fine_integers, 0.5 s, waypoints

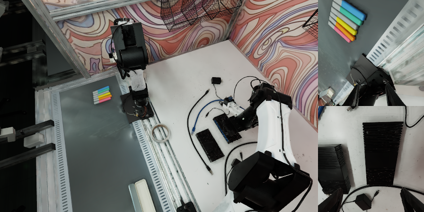R 321 -24 92, -3 1 -100, 100 -4 -3, 89. L -33 437 95, -39 -25 -89, 73 51 -46, 40. Camera -62 -102 710, 18 44 -88, 92 -38 0
32066,-2394,9212,-22377,-21598,238,8945,-3336,43741,9527,-13188,-25194,6048,3989

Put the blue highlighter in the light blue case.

33052,-2286,9055,-22215,-22230,384,8994,-13083,47852,8035,-1716,-31114,922,2504
